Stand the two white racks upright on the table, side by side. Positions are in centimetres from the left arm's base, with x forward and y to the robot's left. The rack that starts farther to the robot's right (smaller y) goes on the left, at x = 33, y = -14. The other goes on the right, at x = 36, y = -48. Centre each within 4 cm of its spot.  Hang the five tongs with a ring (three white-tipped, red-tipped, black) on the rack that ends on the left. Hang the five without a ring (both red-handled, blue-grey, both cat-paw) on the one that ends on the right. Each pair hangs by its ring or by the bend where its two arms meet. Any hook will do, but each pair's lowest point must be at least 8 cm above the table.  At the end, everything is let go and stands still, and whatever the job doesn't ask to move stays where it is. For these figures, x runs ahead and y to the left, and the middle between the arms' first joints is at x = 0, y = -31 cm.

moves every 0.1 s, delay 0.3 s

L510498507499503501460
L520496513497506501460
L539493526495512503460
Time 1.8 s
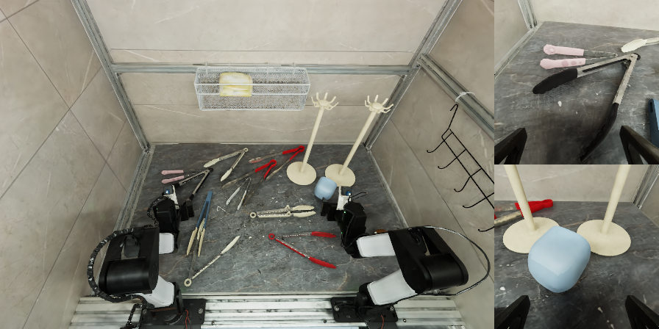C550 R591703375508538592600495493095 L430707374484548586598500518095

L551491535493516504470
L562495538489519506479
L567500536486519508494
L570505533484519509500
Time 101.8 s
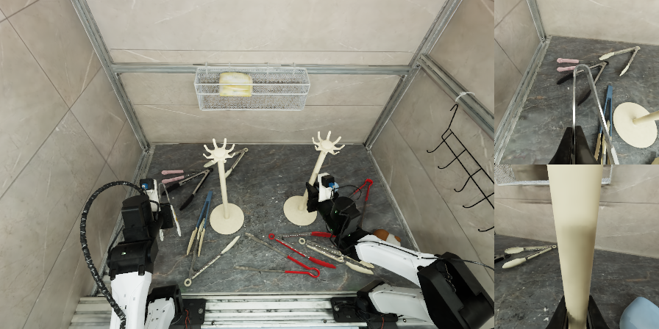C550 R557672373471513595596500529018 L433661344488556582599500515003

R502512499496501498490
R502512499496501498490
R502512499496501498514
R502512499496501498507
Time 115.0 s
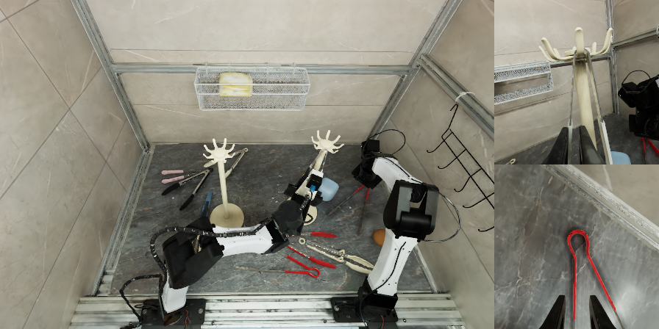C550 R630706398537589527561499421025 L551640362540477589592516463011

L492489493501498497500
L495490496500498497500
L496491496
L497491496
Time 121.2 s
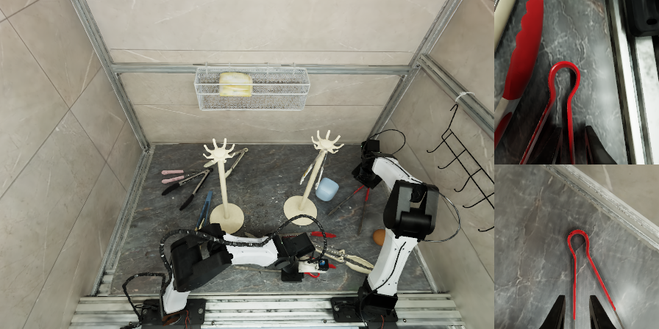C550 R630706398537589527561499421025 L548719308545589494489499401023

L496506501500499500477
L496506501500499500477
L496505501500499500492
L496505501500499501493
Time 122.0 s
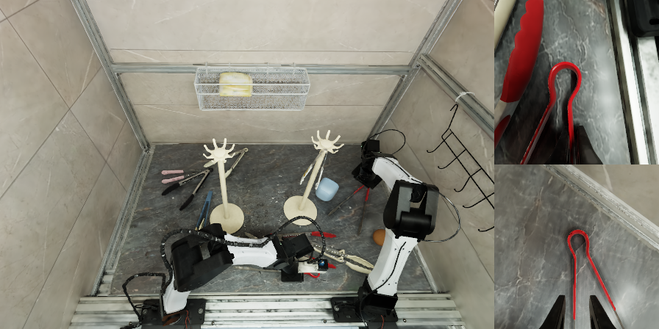C550 R630706398537589527561499421025 L549720308547588495489500401008

L495461500
L494442500
L497436501
L501437503502499496493
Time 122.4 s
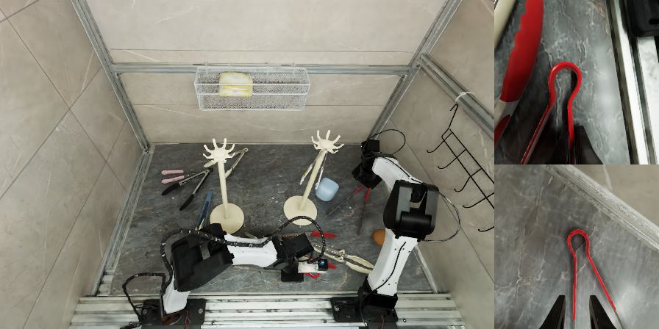C550 R630706398537589527561499421025 L548719308545589494489499401008

L499456502502499497493
L497474501
L498481501
L501480502
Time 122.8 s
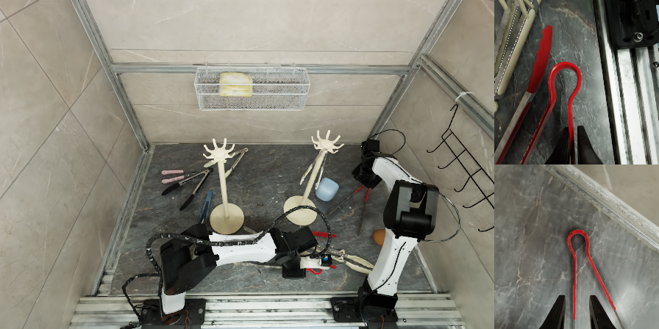C550 R630706398537589527561499421025 L547707308545589494489499401008

L503479503502499497493
L504479503502499497493
L505480504502499496493
L505483504502499496493
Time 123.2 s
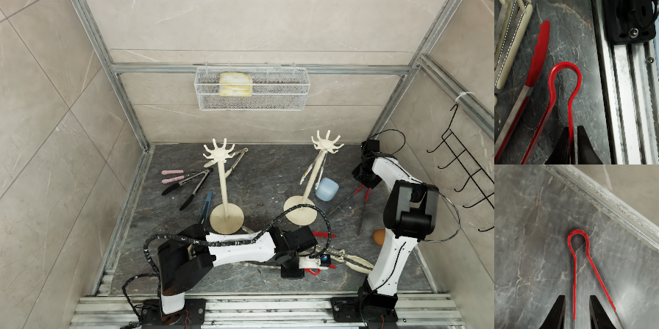C550 R630706398537589527561499421025 L546706307542590493489498401008

L503491503
L500498502
L499502501
L500503501
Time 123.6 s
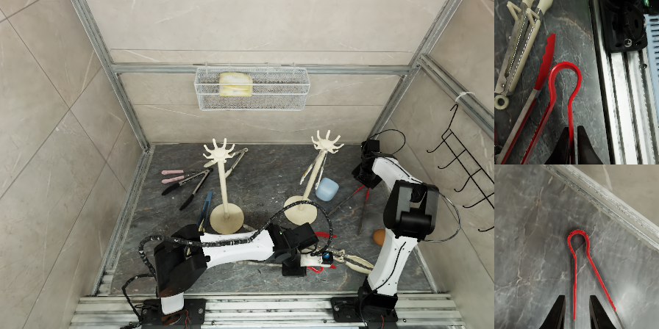C550 R630706398537589527561499421025 L547701308546589495489500401008

L500502501
L500502500
L500502500
hold
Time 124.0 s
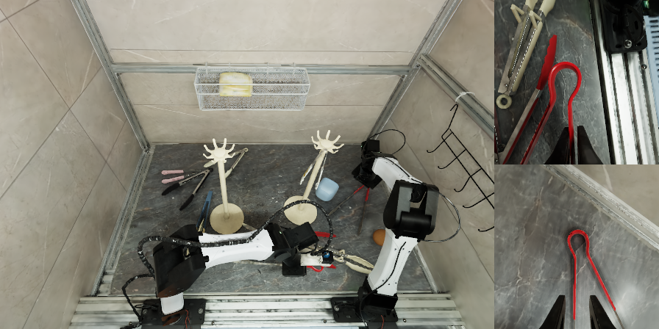C550 R630706398537589527561499421025 L547700308546589495489500401008

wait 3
L499491506499497498493
L498480512499493496493
L496459523497487492493
L495438529496483488493
L494420535496480483493
L492414535494479481493
L487417533493478481493
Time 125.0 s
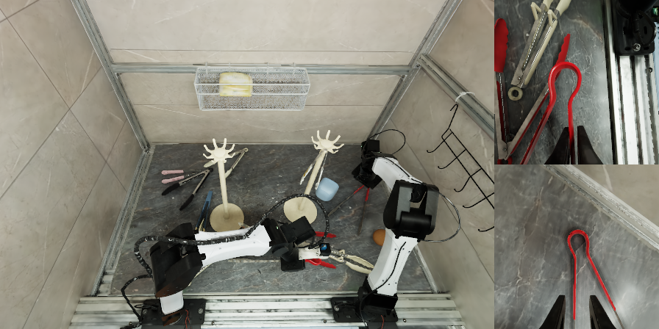C550 R630706398537589527561499421025 L545696313548588498499499400008

L485422532492478482493
L481424530491477481493
L480423530492477480493
L479420529493478479493
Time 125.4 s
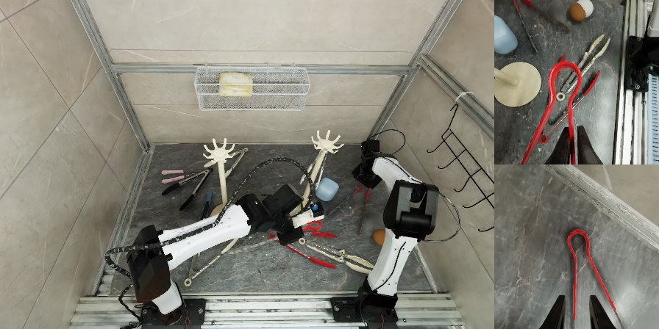C550 R630706398537589527561499421025 L543670328564576512523495403008

L479417528494478477493
L483417530494480475493
L485418532494481474493
L496431541494485475493
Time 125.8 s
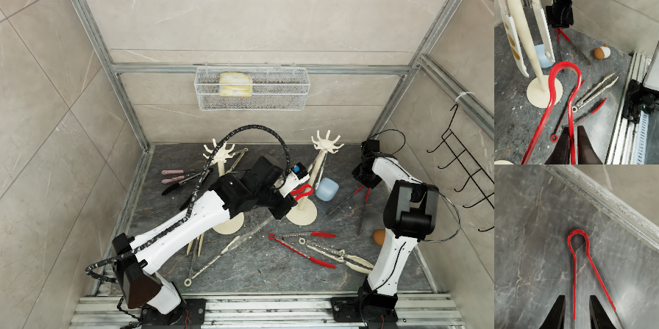C550 R630706398537589527561499421025 L536646341572564527546484413008

L506447549494488477493
L525479546494494484493
L538500538494498490493
L540505523497501494493
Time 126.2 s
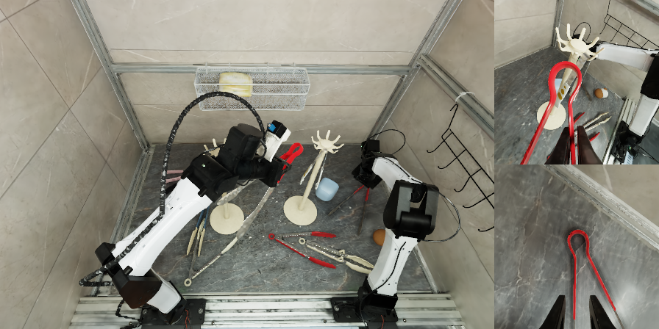C550 R630706398537589527561499421025 L529622351578546542558470424008

L537499512500502494493
L526489503503502494493
L516484500505502494493
L510485502505501495493
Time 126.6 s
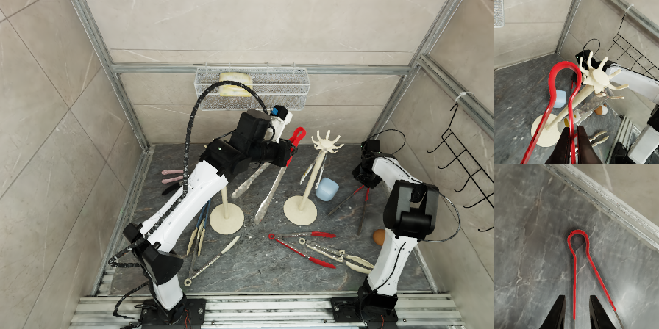C550 R630706398537589527561499421025 L537622366579543544561458433008

L509488502505501496493
L508489502504501496493
L508489502504501496493
L508491501504501497493
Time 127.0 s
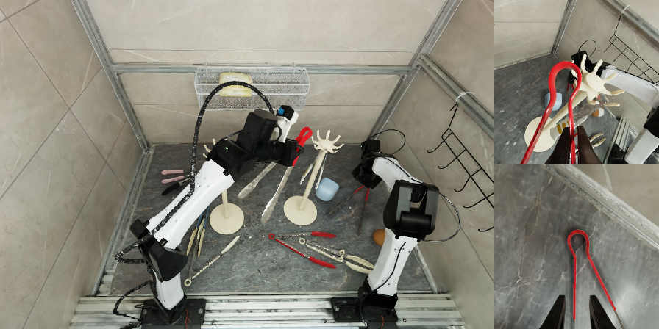C550 R630706398537589527561499421025 L540621366580542543559457432008

L507495501502501498493
L504499501
L502501501
hold
